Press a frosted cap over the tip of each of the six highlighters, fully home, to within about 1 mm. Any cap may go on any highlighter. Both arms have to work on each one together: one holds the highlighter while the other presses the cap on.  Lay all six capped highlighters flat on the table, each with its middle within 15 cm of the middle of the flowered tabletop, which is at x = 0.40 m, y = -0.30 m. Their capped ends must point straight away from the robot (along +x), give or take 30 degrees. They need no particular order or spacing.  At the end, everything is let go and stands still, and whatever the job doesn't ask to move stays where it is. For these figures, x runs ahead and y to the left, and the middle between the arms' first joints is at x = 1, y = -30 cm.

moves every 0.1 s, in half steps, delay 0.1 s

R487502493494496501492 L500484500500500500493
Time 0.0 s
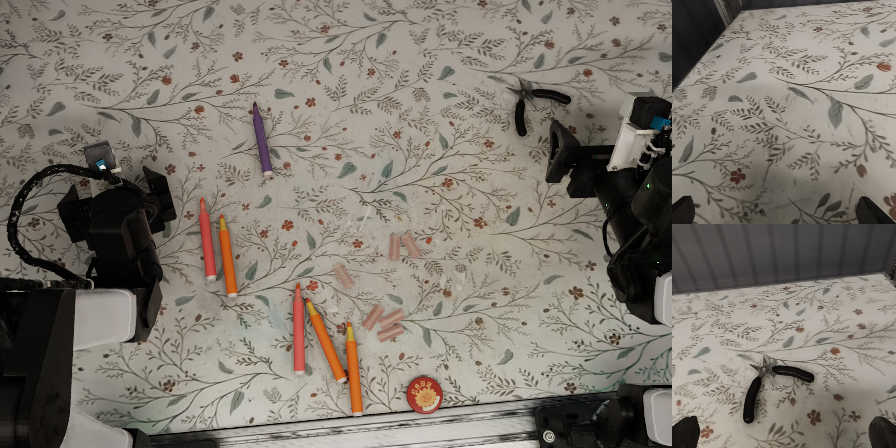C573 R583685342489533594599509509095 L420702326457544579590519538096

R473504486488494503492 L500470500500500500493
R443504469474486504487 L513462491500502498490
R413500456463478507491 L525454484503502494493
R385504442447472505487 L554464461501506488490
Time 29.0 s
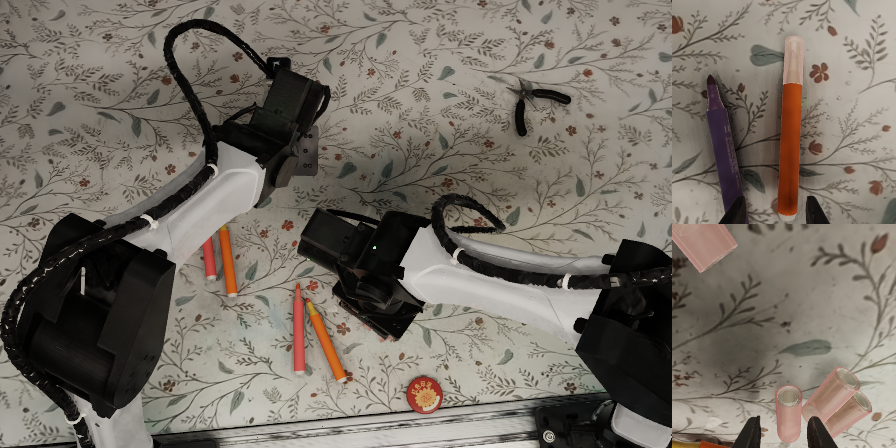C573 R513710282495599489582498443026 L481703341498587549600501503036

R494522503 L445488485506458499500
R494524501 L457506492504468498500
R496524502 L473504506506482499500
R496524502 L481502514506488499500
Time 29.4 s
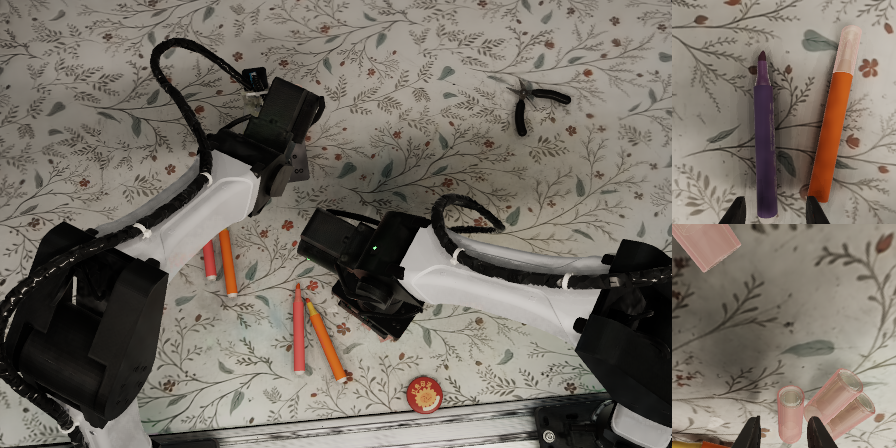C573 R512710282494599490582499442026 L475704338489587548598501519036

R498522500 L486500517506492499500
R500516500 L489498515504494498500
R494506503 L489498511
R494502503 L489498509
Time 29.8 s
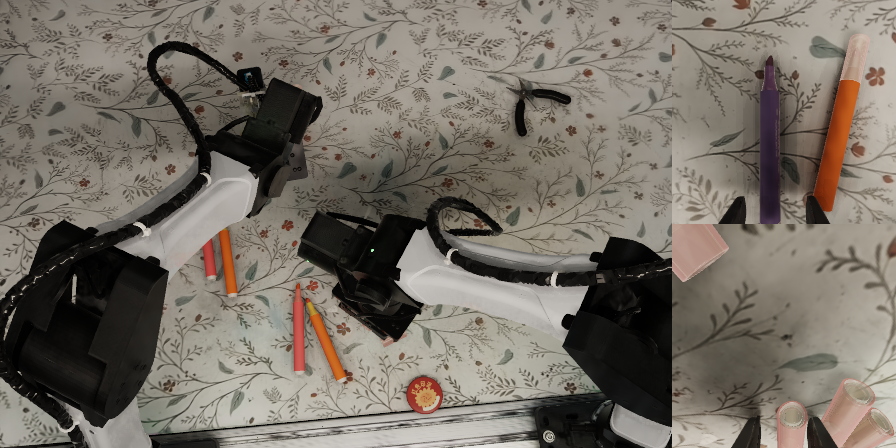C573 R512713282495599489582498442026 L475704339489586550598500521036

R496502502 L489498509
L491498509
L491498507
L495498506
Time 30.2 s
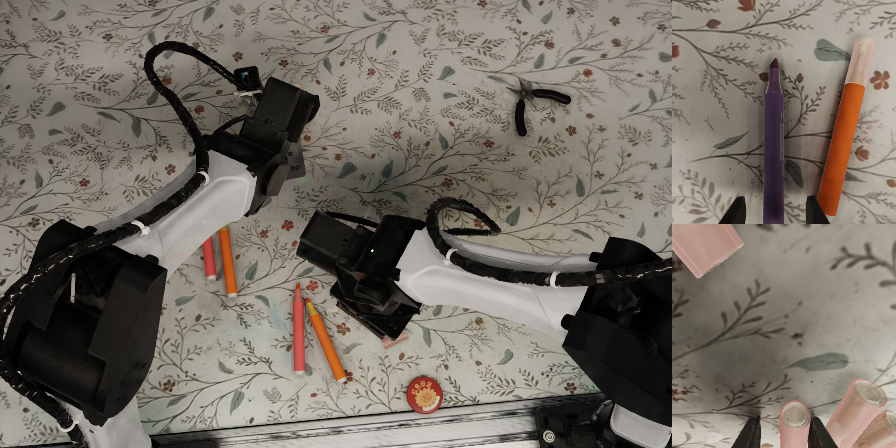C573 R512713282494599490582499442026 L474704339489586550597500522036

L500496504
L502496504
L502496504
L502496502
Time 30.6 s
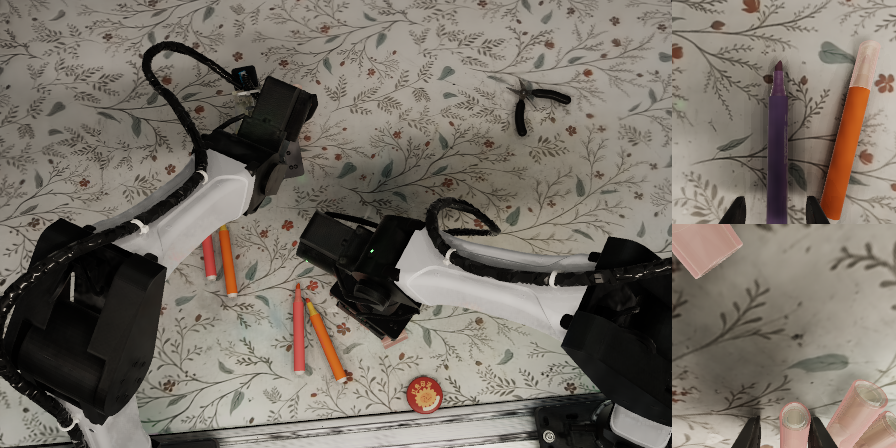C573 R512713282494599490582499442026 L473705339488586550597500523036

L502496502
L502496502
L502496502
L502496502
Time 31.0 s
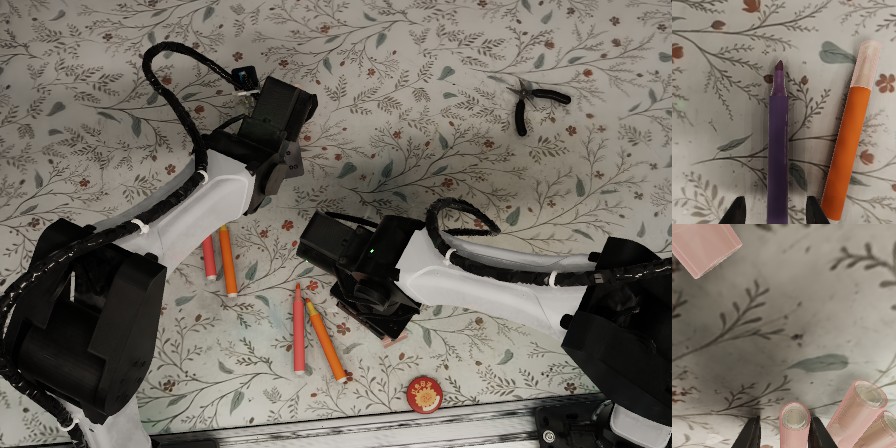C573 R512713282494599490582499442026 L473705339488586550597500523036

L502496502
L502496502
L502496502
L502496502
L502496502
hold
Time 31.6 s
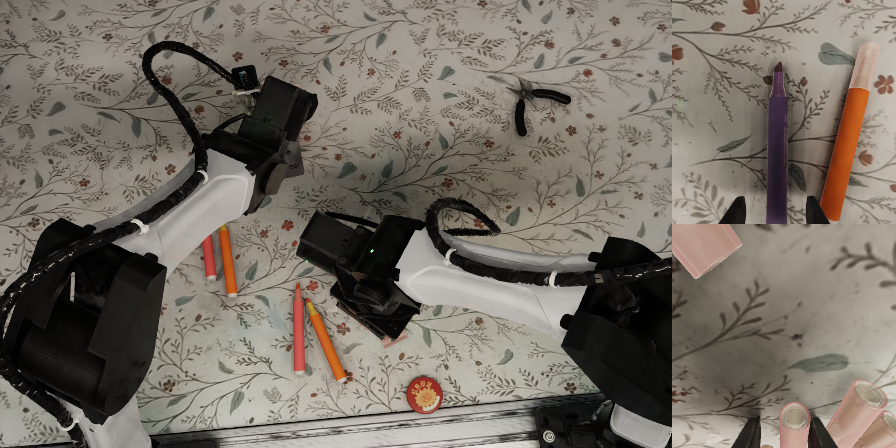C573 R512713282494599490582499442026 L473704340488586550597500523036

hold
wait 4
R502500498500500500485 L498512502
R506500497500500500485 L495522506
R508500495500500500492 L495534512
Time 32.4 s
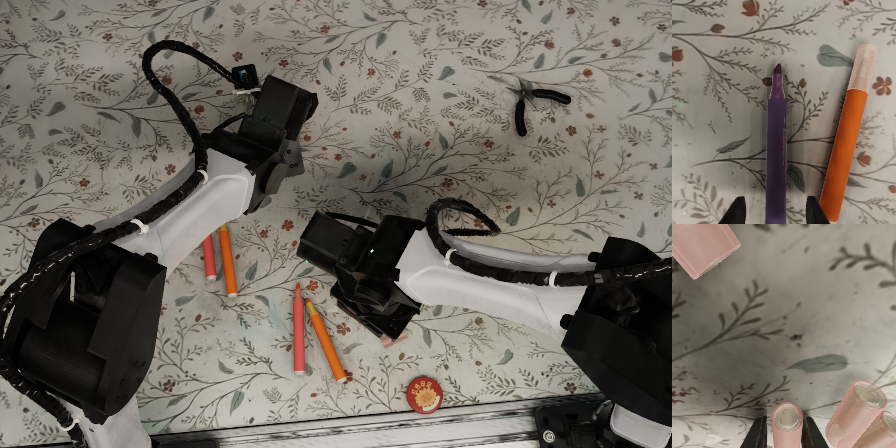C573 R512713282494599490582499442016 L473704340488586550597500523036

R511500493 L491546513500502502500
R511472493500500500487 L491546509
R511446493498500500487 L491536507
R508430503501502506487 L494526501
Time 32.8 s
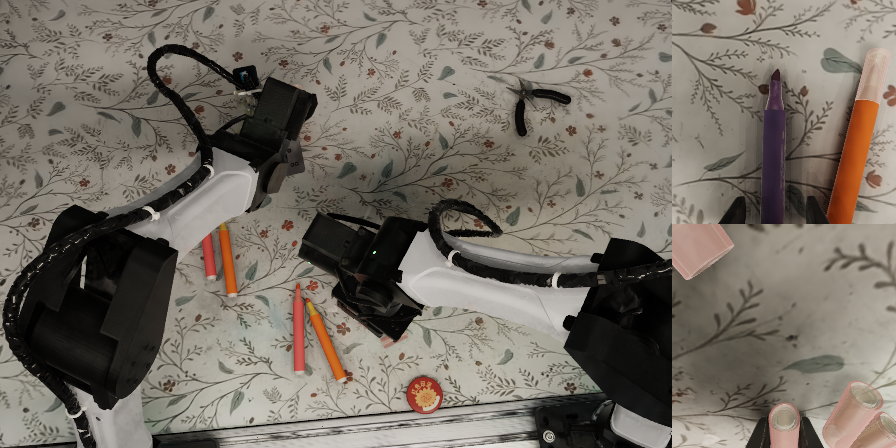C573 R513713282495599489582498442014 L473709342488585551597499524036

R496416518505502516490 L494520497
R485418555516506544490 L493520493496504502500
R480428587525510562490 L493520491494504503500
R481434625541512586490 L493520489494504503500
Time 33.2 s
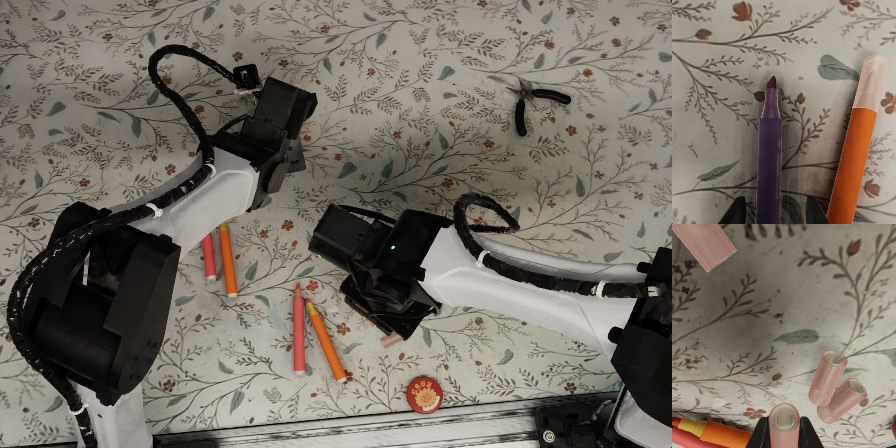C573 R515705284488599492580505441014 L473709344489584552597498524036

R469434650555510603490 L493520489494504503500
R449422670576506615490 L493518489496504502500
R433404687596502619490 L495514490
R425386686609500612490 L497510492
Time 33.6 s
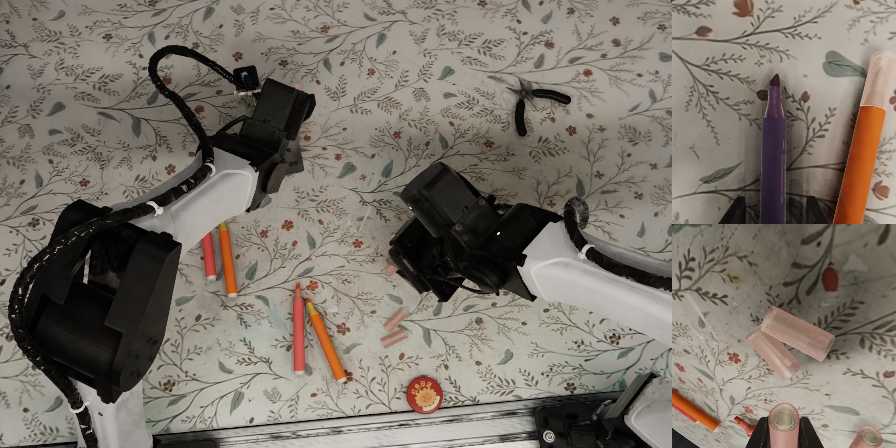C573 R520705301453587513563543436014 L472711343488585552597500523036

R427368688617498607490 L502504496
R441372665611498590490 L504502498
R457376643602500575490
R467378605585498560490
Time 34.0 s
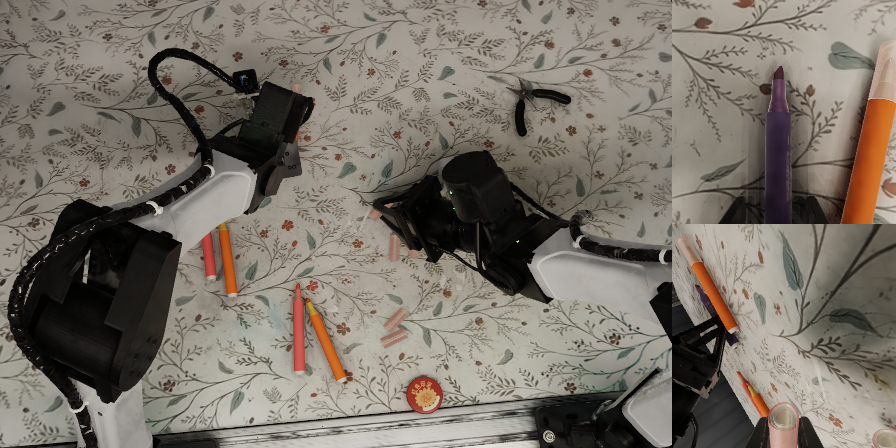C573 R514702320429559539540579453014 L472711343488585551597500522036

R472378570568496544490
R476384542553496533490
R481404528540496526490
R488424521530496519490
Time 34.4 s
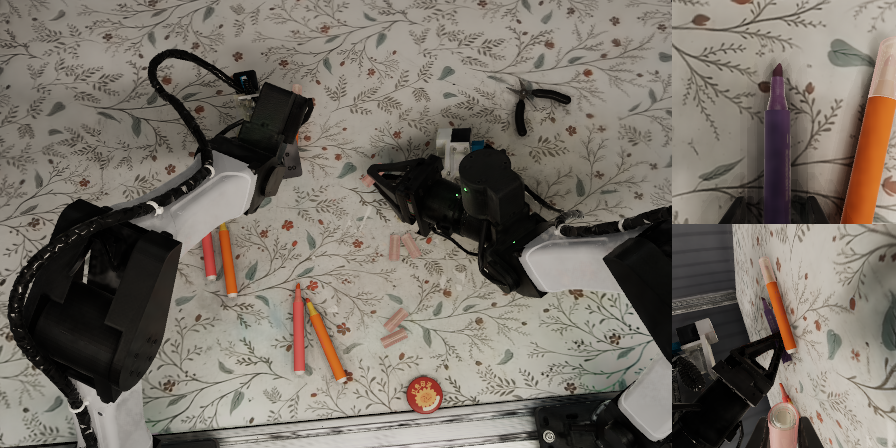C573 R512696329422539550527592471014 L472712342489585551598500522036

R490436517527496514490
R491442515525496514490
R493446515521498512490
R495454514517498510490
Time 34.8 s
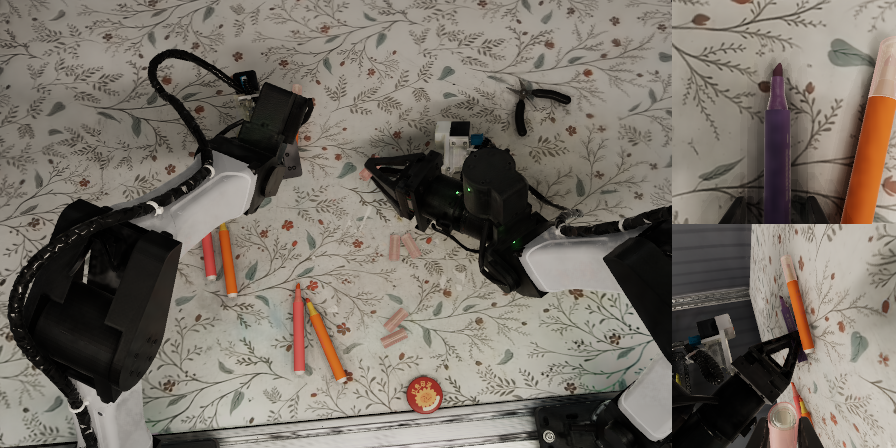C573 R511692330420533551524594476014 L472712342489585551598500522036

R497464510513500507490
R495470508509500507490
R495476506508500505490
R498484504
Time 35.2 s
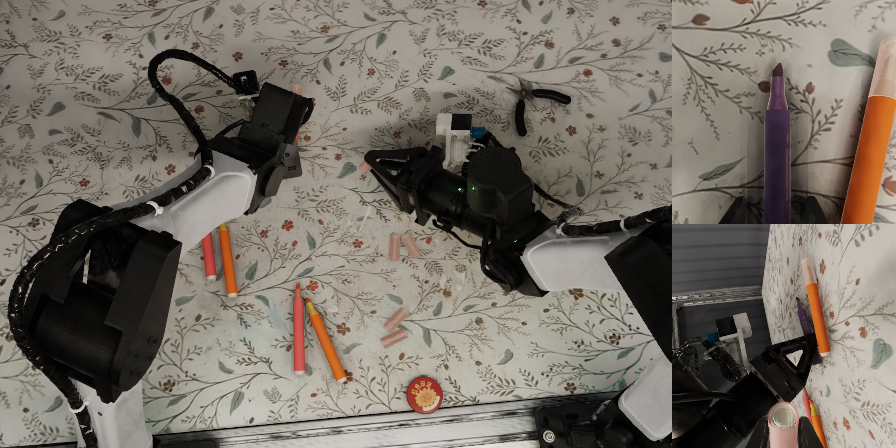C573 R511689331419528552522596482014 L472712342489585551598500522036

R498490502
R498494502
hold
hold
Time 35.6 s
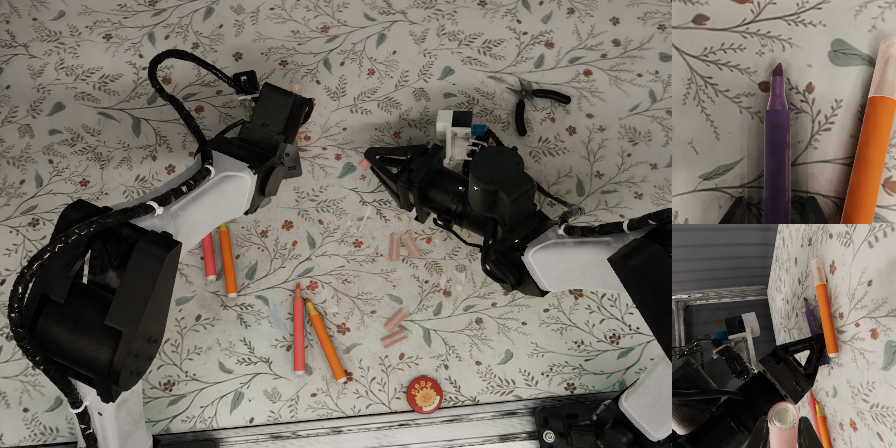C573 R511687331419526552521596483014 L472712342489585551598500522036

hold
L500498500500498500473
L500498500500498500473
L502498500500500500485
L502498500500500500495
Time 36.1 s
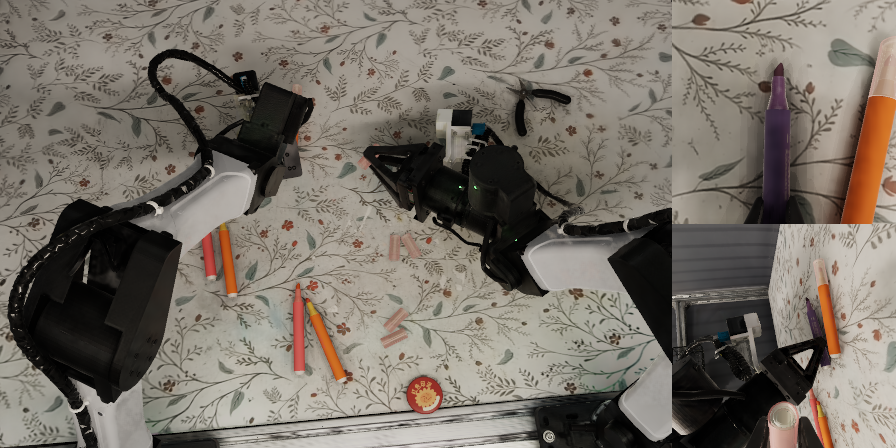C573 R510687331419526553520597484014 L472712342489585551598500522014

L502472500500500500486
L500444502500500500486
L503428492498504498487
L507414485500510496490
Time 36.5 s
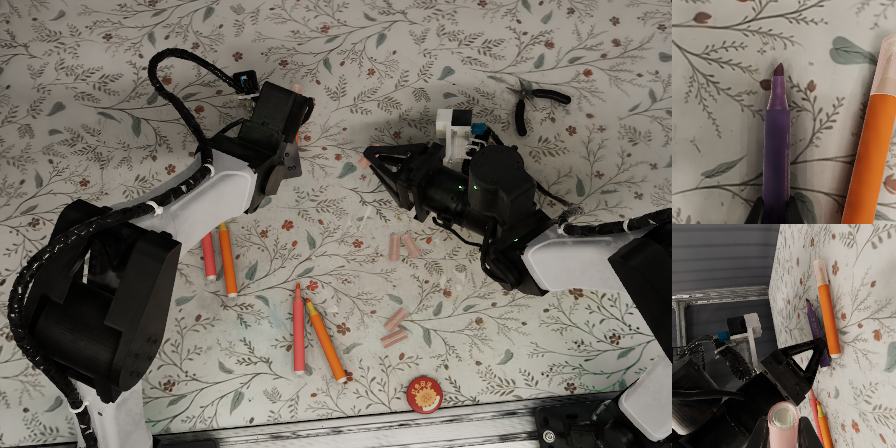C573 R510687331419526553520597484014 L472711342488586549598501522014

L526408450501534486490
L541412419502558476490
L553424372497584470490
L567430351495602463490
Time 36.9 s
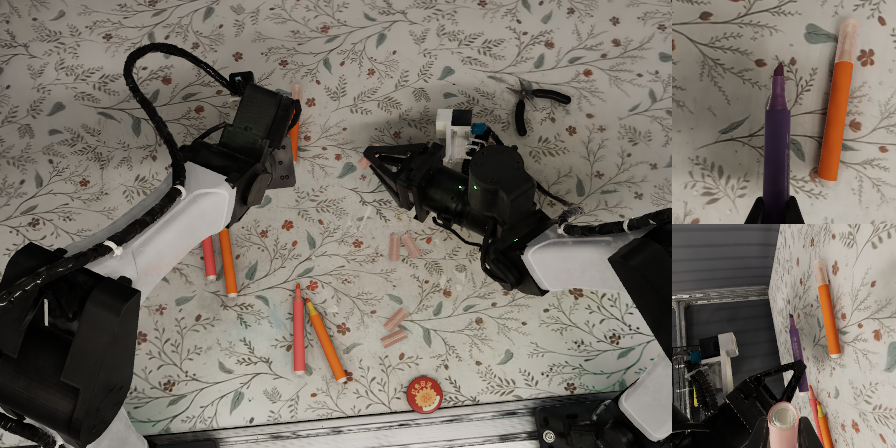C573 R510687331419526553520597484014 L474701332501588548600494508014

L577432350497608462490
L577436352498610460490
R491502489 L569450382497592468490
R482502478 L560462407496576474490
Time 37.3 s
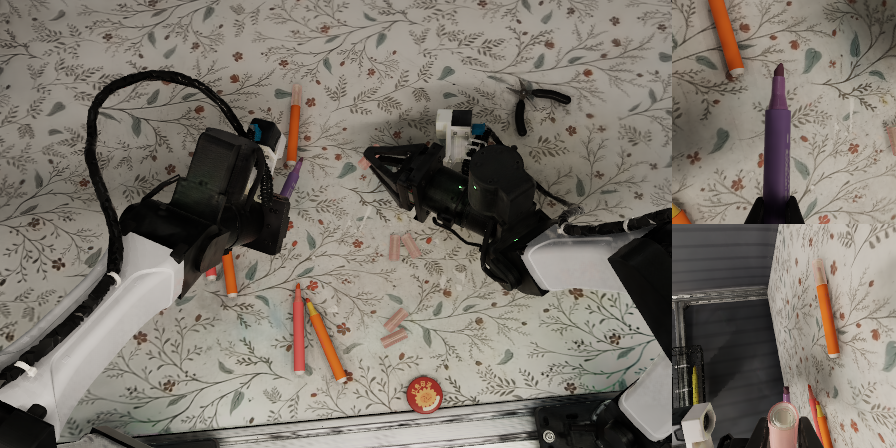C573 R510687331419526552521596483014 L482691310537585537590477463014

R475502468 L545476446498550482490
R469502461 L535482471499532488490
R482504472 L523482486503520490490
R497506486 L517484493503514492490
